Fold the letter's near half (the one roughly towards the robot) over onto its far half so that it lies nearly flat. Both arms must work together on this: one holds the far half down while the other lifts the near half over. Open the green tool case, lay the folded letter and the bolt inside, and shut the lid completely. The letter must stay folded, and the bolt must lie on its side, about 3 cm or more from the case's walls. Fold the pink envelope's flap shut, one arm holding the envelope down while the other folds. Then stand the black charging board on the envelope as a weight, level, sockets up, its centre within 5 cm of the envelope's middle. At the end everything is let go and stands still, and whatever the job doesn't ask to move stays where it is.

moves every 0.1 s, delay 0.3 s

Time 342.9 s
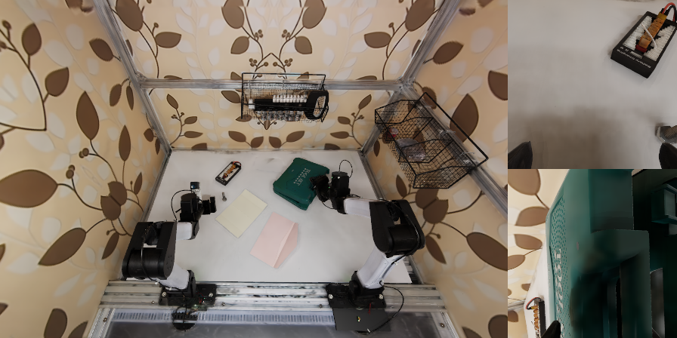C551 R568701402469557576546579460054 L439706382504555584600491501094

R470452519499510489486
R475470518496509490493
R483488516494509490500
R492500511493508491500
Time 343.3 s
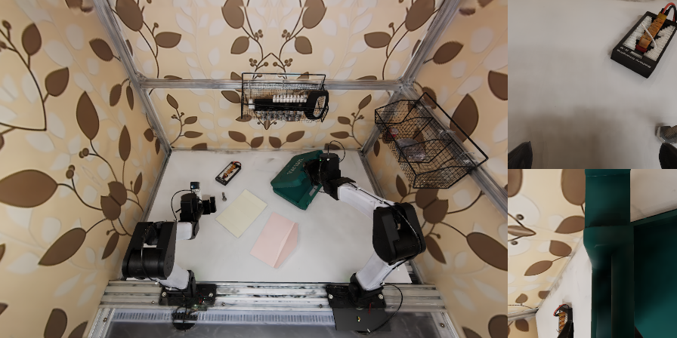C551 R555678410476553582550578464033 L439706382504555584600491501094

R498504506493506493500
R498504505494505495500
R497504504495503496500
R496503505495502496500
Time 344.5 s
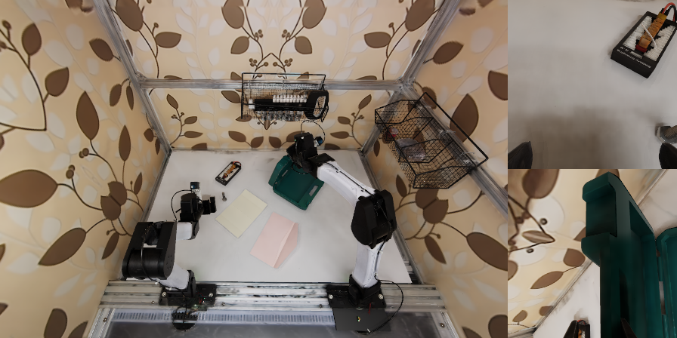C551 R541668422489557581555572457030 L439706382504555584600491501094

R503505497497501498500
R503505497497501498500
R503505497497501498500
R503505497498501498500
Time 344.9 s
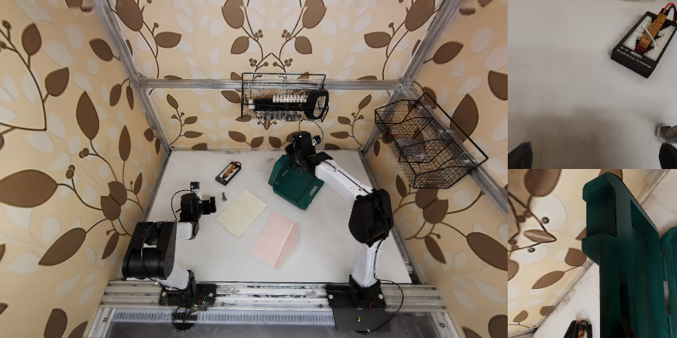C551 R540668423489558581555571457030 L439706382504555584600491501094

R502504498
R501503499
R501503499
hold
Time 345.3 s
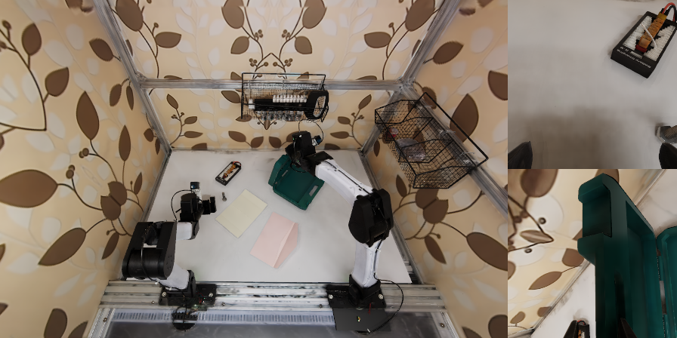C551 R541668422490559580556570456030 L439706382504555584600491501094

hold
hold
R501499499500499500514 L501500498498499498500
R503497498500499500514 L503500496496499496500
R506492495500499500507 L507500492492497491500
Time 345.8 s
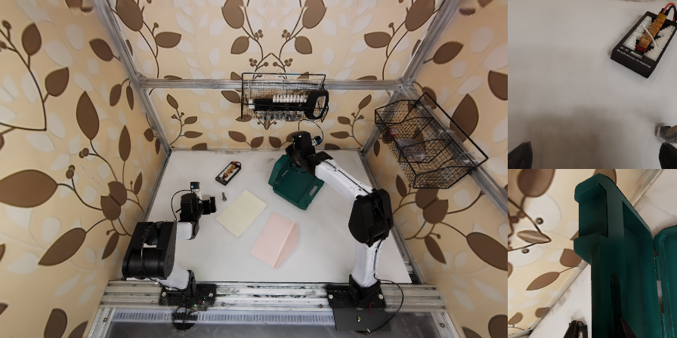C551 R541668422491559580556569455030 L439706382504555584600491501094

R510487492 L510496489489495487500
R511479488 L513494487486494484460
R512469485 L515497483483494481460
R512463477502496500500 L516503479480494480460
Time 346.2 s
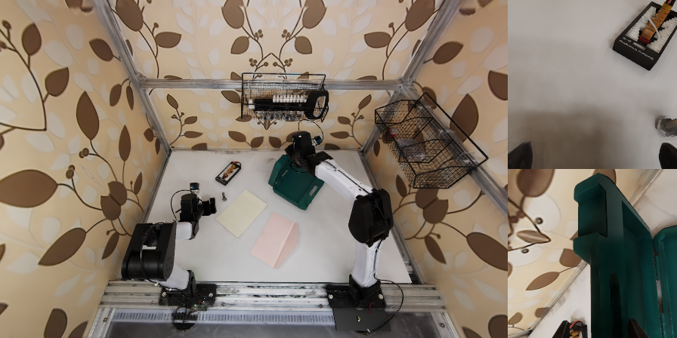C551 R541669422491560580556569455043 L439708380504559581599488504094

R511461470503493499500 L517507476478494479475
R508474460505488498500 L517507476478494480484
R505490454504484496500 L517504478480494481500
R501500458504483496500 L515502480483495484500
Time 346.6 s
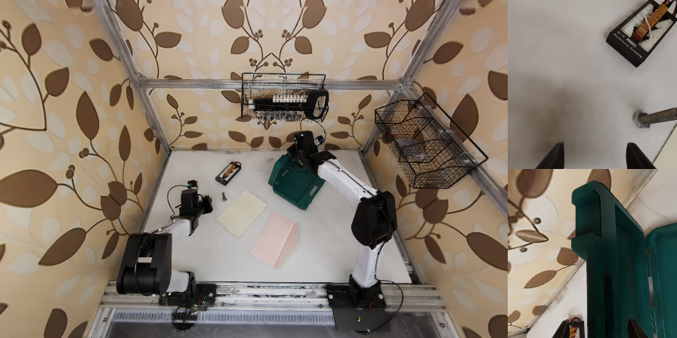C551 R543665418491561579557568454043 L443705377510568573596473512040

R496501463507481497460 L515501481484496484500
R492500464509479497460 L515499481485496484500
R492497467510480498478 L514498484486496485500
R488495469511478498500 L514497483486495484500
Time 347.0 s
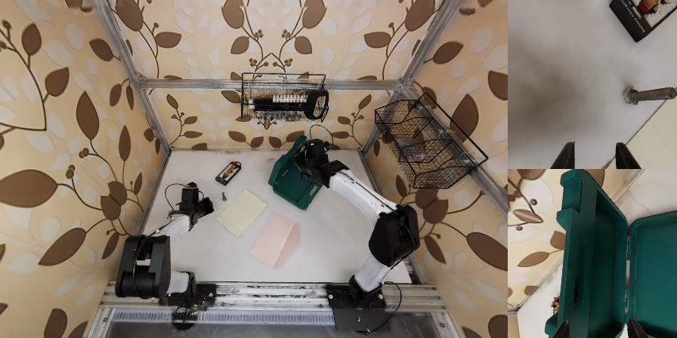C551 R546666405486563577565564460032 L447707372518577561589461523031

R485497469512476497500 L515496482484495483500
R485496474511479498500 L513497484487496486500
R482499473511477497500 L514497483485495484500
R479500473512475497500 L514498481483494483500
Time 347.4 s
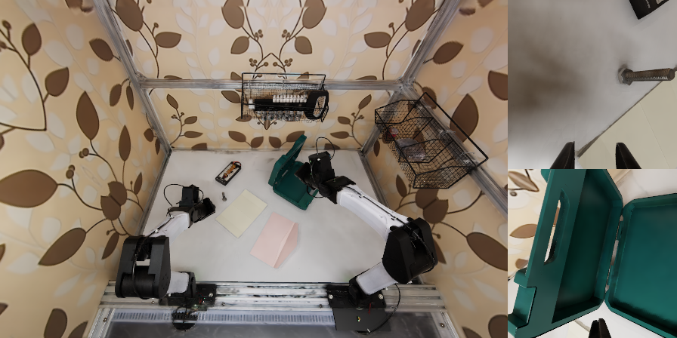C551 R546672394476562575574562473000 L450707368526582551582453532031

R476506470512472496500 L515498479480493480500
R473508470512471495500 L516498478479493479500
R470508473512470495500 L517500476478493479500
R469507474513469496500 L518500475478494479500
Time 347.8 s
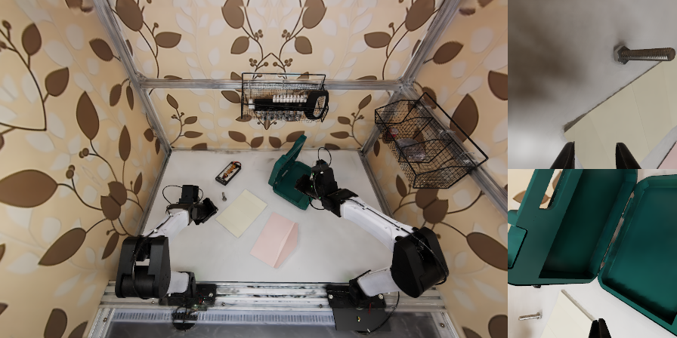C551 R543678385465561571581558490000 L454706365536583543574447542031

R468507476513469496500 L515499479481495483500
R468509478513469496500 L512498483485496486500
R465511481512469496500 L508498488489497490500
R464517483511469495500 L506498492493498493500
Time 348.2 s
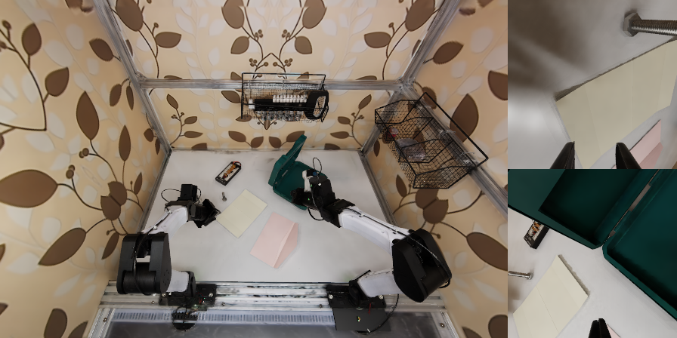C551 R537687376453561564585551514000 L458706360548582531561443556031

R462520486510470495500 L504498494494498495500
R461520488510470495500 L503498495496499497500
R458518494510470495500 L502499496496499497500
R457511501510471497500 L502499496496499497500
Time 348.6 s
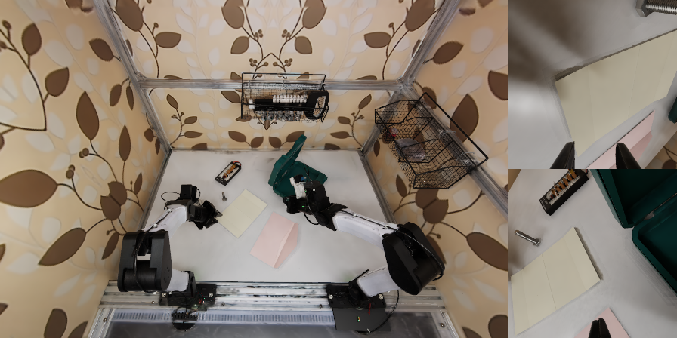C551 R528693371441561553581544539000 L460705357553580526555443561031

R463499505511476500500 L501499497497499498500
R468494506510480502500 L501499498
R473495504508483502500
R474497505507484501500
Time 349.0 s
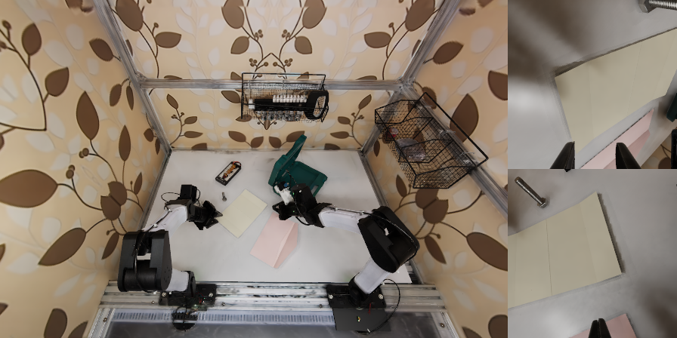C551 R517704370435566539572535560000 L460705357555580525554444563031

R477498503505486501500
R481498501504487501500
R485497498502489502500
R487498497501490502500
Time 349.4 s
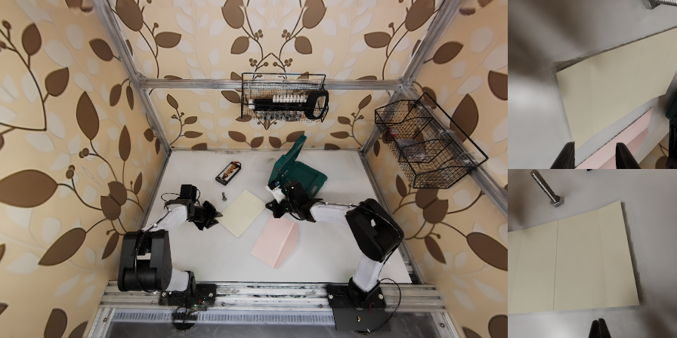C551 R510706372432565534564530571000 L461705356555580524553444564031

R488498497501491502500
R487498498501491501500
R486498498501491501500
R487497497501492502500
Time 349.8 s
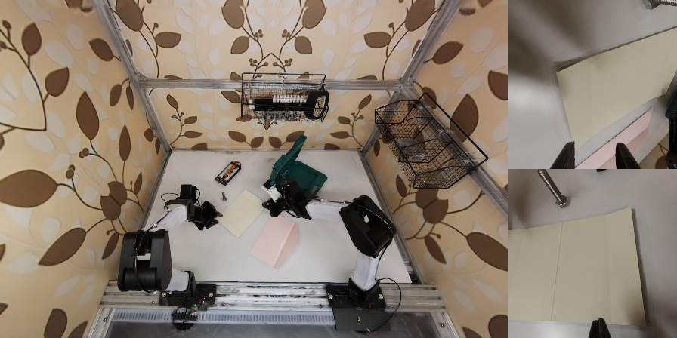C551 R507707374431565532560527575000 L461705356555580524553444564031

R490497496500493502500
R494497495499494502500
R494495495500495503500
R495494495500495503500
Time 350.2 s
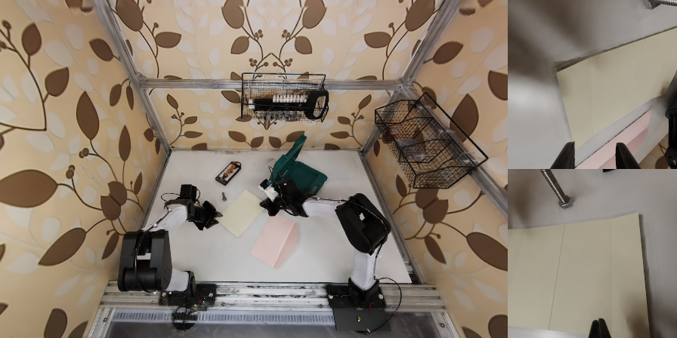C551 R505708375430565530557525578000 L461705356555580524553444564031

R495494495500495503500
R495495496500496503500
R497495498500497502500
R498496499
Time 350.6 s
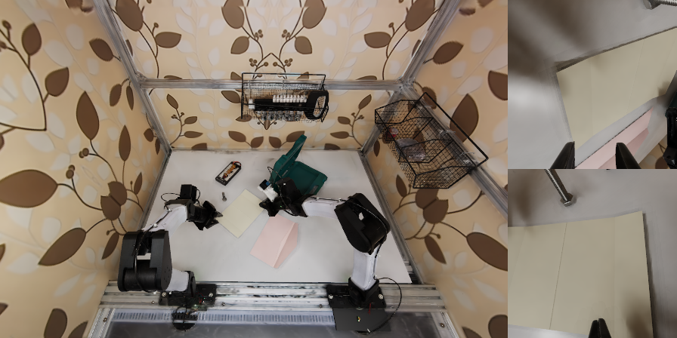C551 R504709374430565528556526579000 L461705356555580524553444564031

R499497501
R500498501
hold
hold
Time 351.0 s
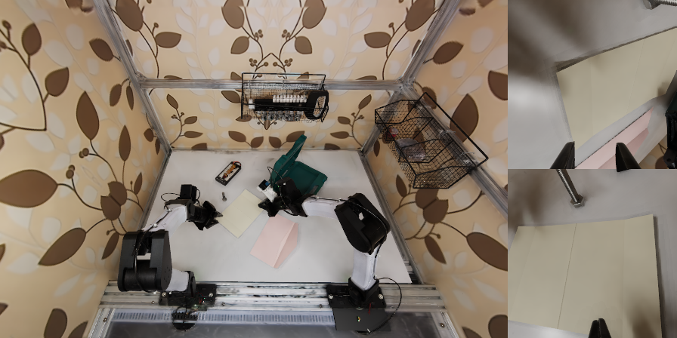C551 R503708373428564526552527581000 L461705356555580524553444564031

hold
R500503501 L500504500
R498507502 L500508500
R497513502 L501515500
R497519502500500500500 L501521498
R497520502 L501525495
R497516501 L500522494
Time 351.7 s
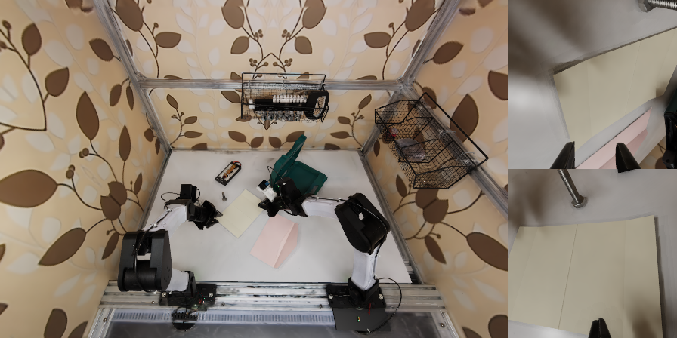C551 R503708373427564525552527581000 L461705357555579525553443563031

R497512501 L500518495
R498512500 L500516495
R499514499 L500517494
R500515498 L500518493
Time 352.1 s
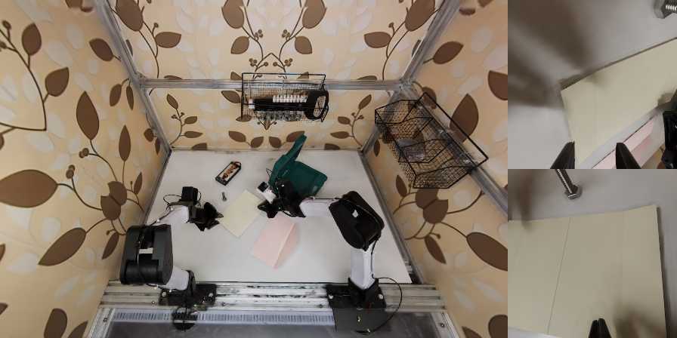C551 R502713374428565525552528581000 L461710357555579525552443564031

R500514497 L500515493
R501514496 L500514493
R501514495 L500513494
R502514495 L500513493
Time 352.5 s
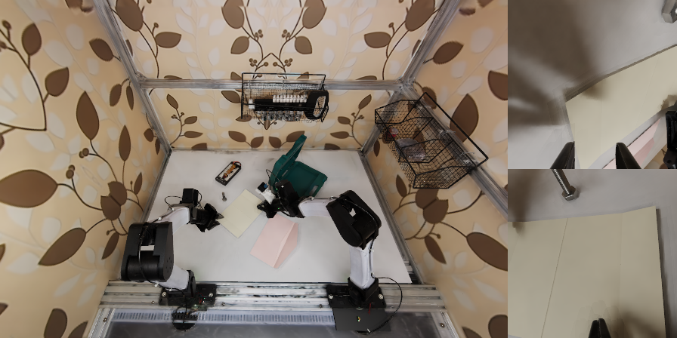C551 R502714375427564526552527581000 L461712358555579526552443563031

R502513494 L500511492497500500500
R502512494 L500510491497500500500
R502511494 L500509491497500500500
R502512494 L500509491497500500500
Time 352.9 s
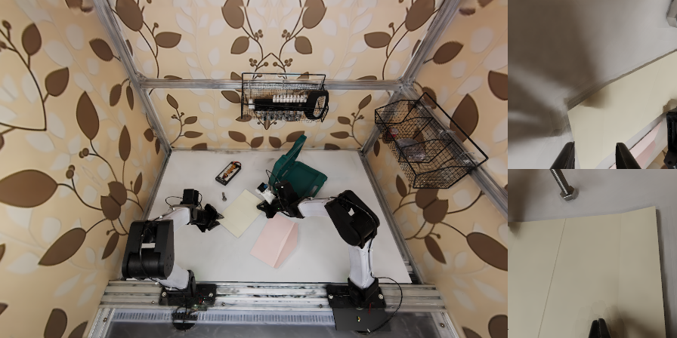C551 R501715375427563526552527581000 L461714358555579526552442563031

R502512494 L500509490496500500500
R502511495 L500508492497500500500
R501506497 L500505495
L500502497
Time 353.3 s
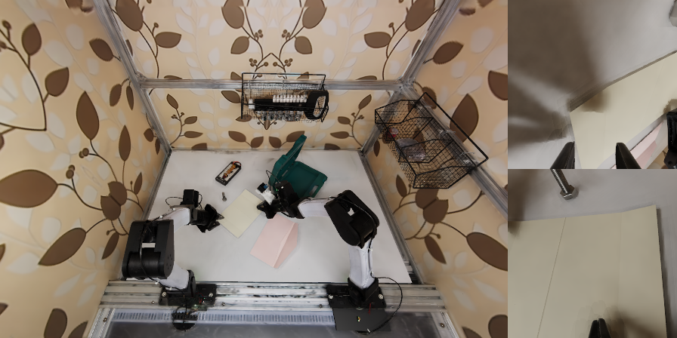C551 R501716375427563526552527581000 L461714358555579526552443563031

hold
hold
hold
hold
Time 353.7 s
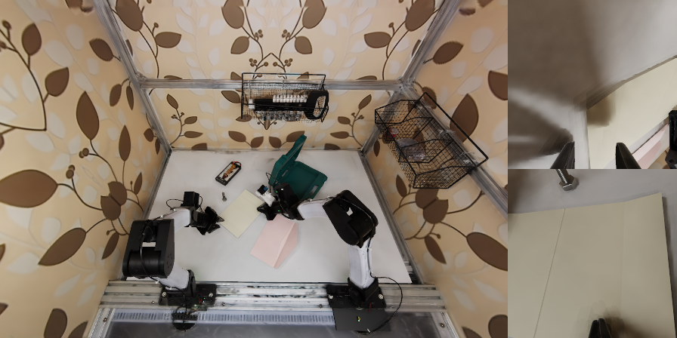C551 R502718374427564525552527581000 L461716356555580524552444564031

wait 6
R501502500 L500501501
R501503500
R501504500 L500502500
R501505500 L500504500
R501505500 L500504499
R502505499 L500503499
R502505499 L500503499
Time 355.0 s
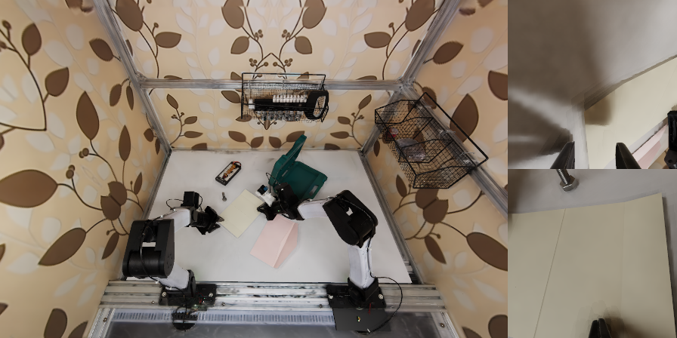C551 R502718374427563525552527581000 L461716356555580525552444564031

R502505498 L500503499
R502505498 L500503499
R502505498 L500503499
R502505498 L500502499
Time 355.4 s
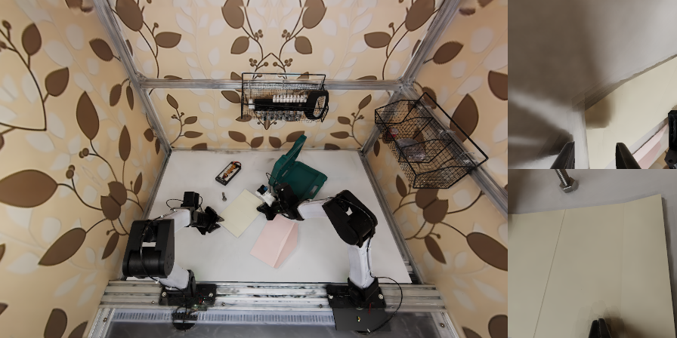C551 R501718374427563526551526582000 L461716356555579525552443564031

R502505498
R502505498
R502504498
R502504498
R502504498 L499501499
R502504498 L499502498
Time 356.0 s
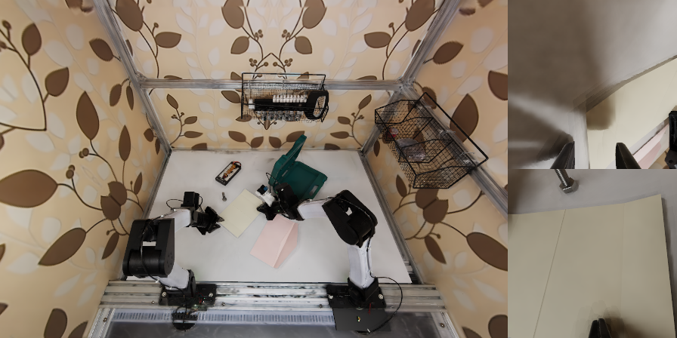C551 R501718374426563526551526582000 L461717356555579525552443564031

R502504498 L499501498
R502504498 L500501498
R502504498 L500502498
R502504498 L500501499
R502504498
R502504498 L501500501
R502504498 L502499502
R502504498 L505499505
R502504498 L507499508
R502504498 L509497511
R502504498 L509495512
R502504498 L509490512
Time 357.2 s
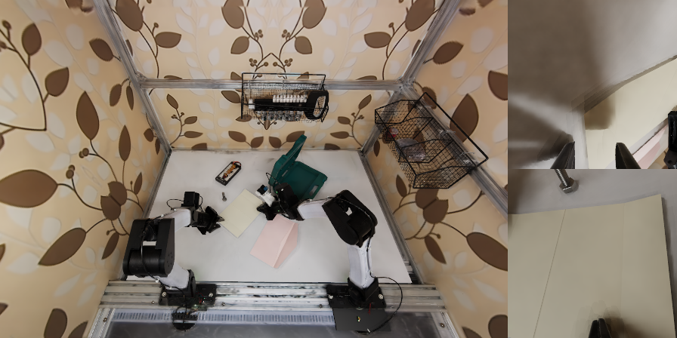C551 R501718374426563526551526582000 L461717357556579525552443564030

R502504498 L509485513
R502504498 L509477515
R502504498 L510469519
R502504498 L511464521
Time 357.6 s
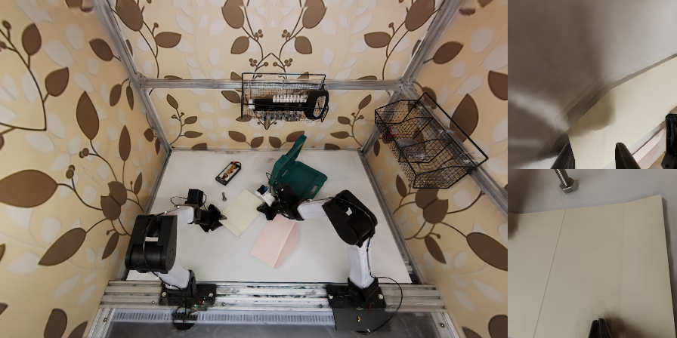C551 R501718374426563526551526582000 L464717359555580523553445565030

R502504498 L513462519
R502504498 L511467515
R502504498 L509471512
R502504498 L505479507501499499470
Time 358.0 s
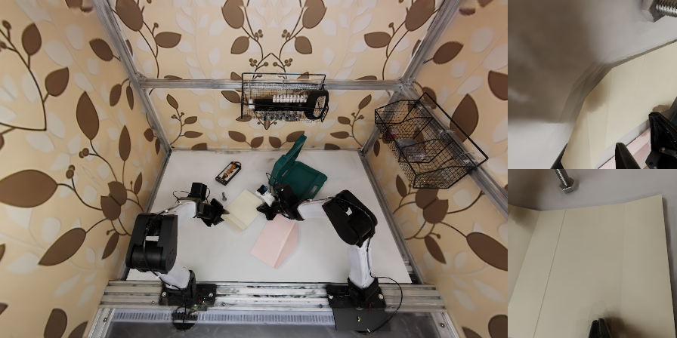C551 R501718374426563526551526582000 L467711363555581523553445564030

R502504498 L503483506501499499470
R502504498 L503485505502499499488
R502503498 L503485506503500499500
R502504498 L503485506503500498500
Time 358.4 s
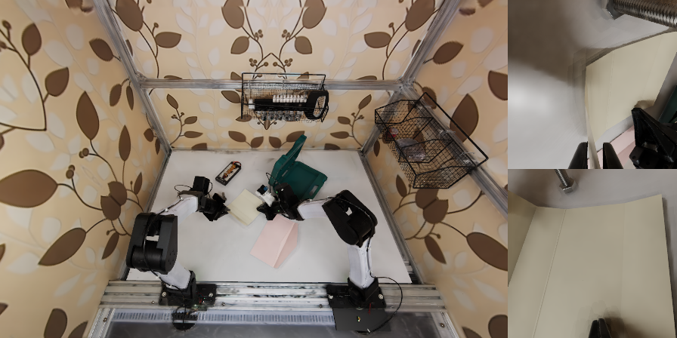C551 R501718374426563526551526582000 L469706366554581522553446565006

R502504498 L503484507503500498500
R502504498 L503486506503500498500
R502504498 L502488505503500498500
R502500498 L501492503
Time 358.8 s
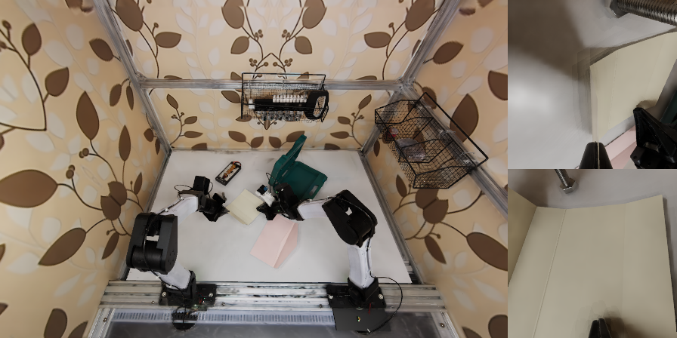C551 R501718374426562526551526582000 L469706365554581522554447566001

R502496498 L501495502
R499489494 L498497499
R496482490499502499500 L494499496501502500500
R489479480499506499500 L487500490501506500500
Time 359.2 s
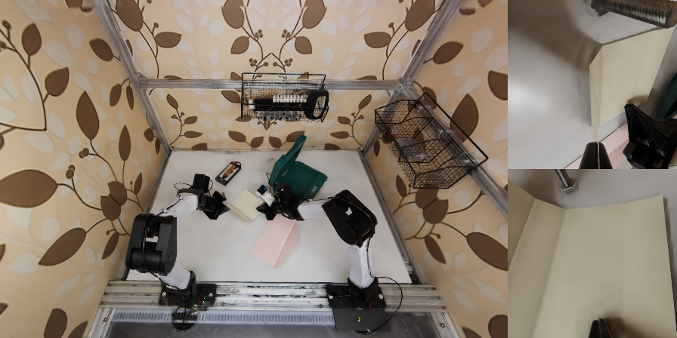C551 R501718374426562526551526582000 L470703367555580523553445565001

R482478470500509500500 L480501483500510500500
R476479465501511502500 L474503478500513501500
R474479469502513503500 L474503475500514501500
R481477485503512504500 L483502479500513500500
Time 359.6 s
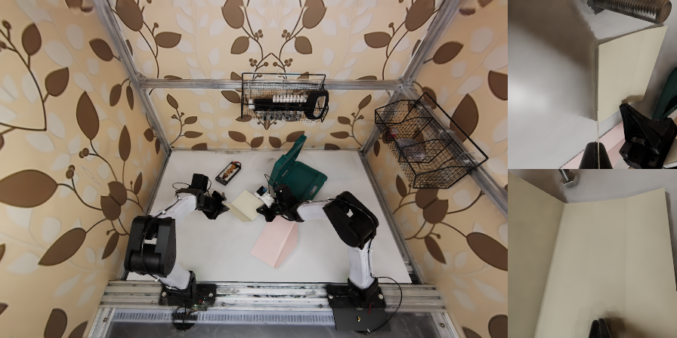C551 R500718370429566527555527579000 L468702366556579523554444563001

R482479489504512505500 L488501480501514500500
R483480491504511506500 L490500481501513499500
R482480488504510506500 L489500482501512499500
R484481490503507506500 L492501485500510499500
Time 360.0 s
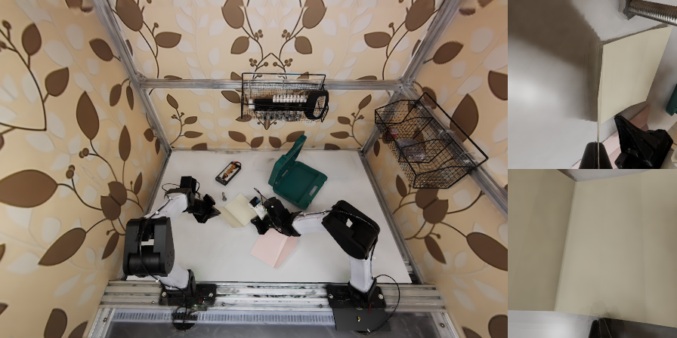C551 R494718359434568532562526574000 L460703361557580518559445559001

R487485493502505506500 L495501487500509499500
R489487495502504506500 L496501489500508499500
R489489494502503505500 L496502490499506499500
R489490494502501505500 L497502491499505499500
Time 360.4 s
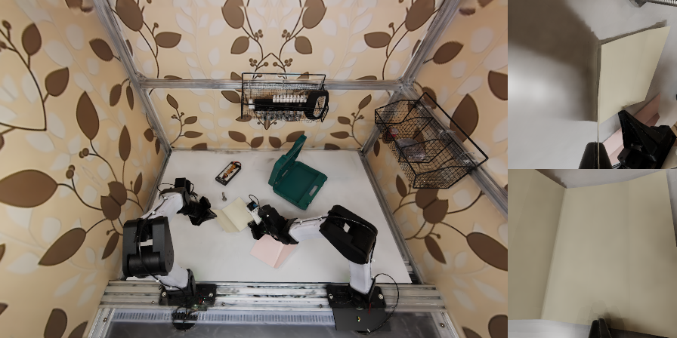C551 R491718355437568539569524569000 L456702357558580514564445554001

R490493496501500505500 L500503493499504499500
R491496498501499505500 L501503494499503499500
R491499498501499504500 L501503494498503498500
R492499498501498504500 L501503494498503498500
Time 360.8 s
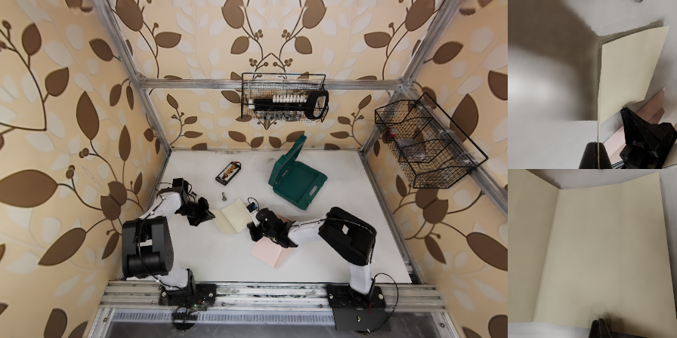C551 R490718354439567542571524566000 L455702356558580513566444550001

R494500498500498503500 L502503493497503498500
R495502497 L503504492497502498500
R496502497 L504504492496501498500
R497502497 L504503492496501498500
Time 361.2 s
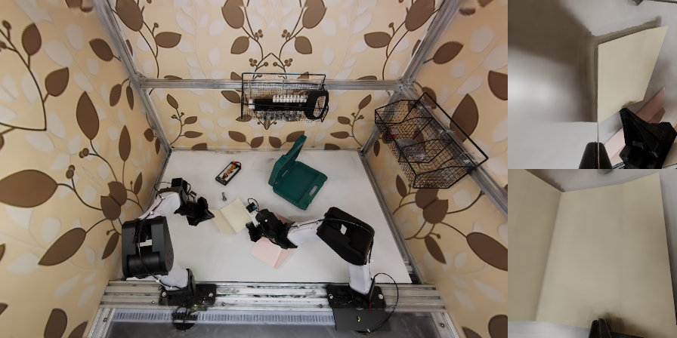C551 R489718354437565543571525566000 L454701356558580514567443548001

R497502497 L504503493496501498500
R497502497 L504503493496501498500
R497502497 L504502493497501498500
R497502497 L504501493497501499500
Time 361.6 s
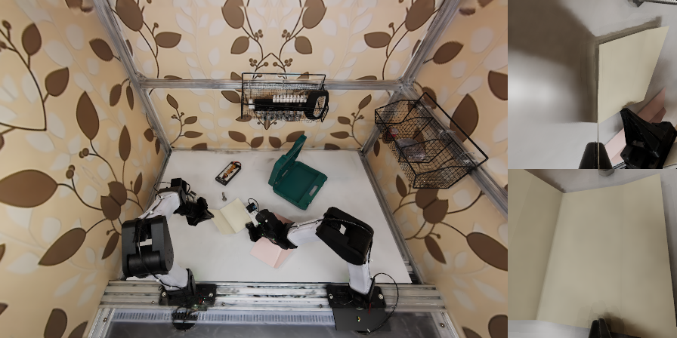C551 R489718354436564543570525566000 L454702356558580513567443548001

R497502497 L504500493497501499500
R497502497 L504500493497501499500
R497500497 L504500493497501499500
R497497497 L504500493
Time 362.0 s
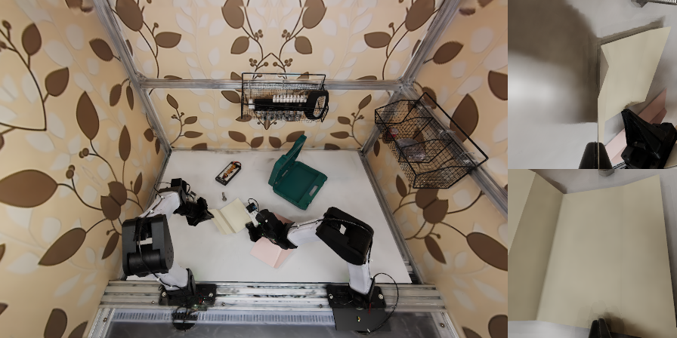C551 R489718354436564543570525566000 L453702356558580513567444549001

R497493498 L503500494
R497488499 L503500494
R495487503 L503500494
R493486507 L503500495
R492490508 L503500495
R491492507 L503500496
R491492507501499503500 L503500496
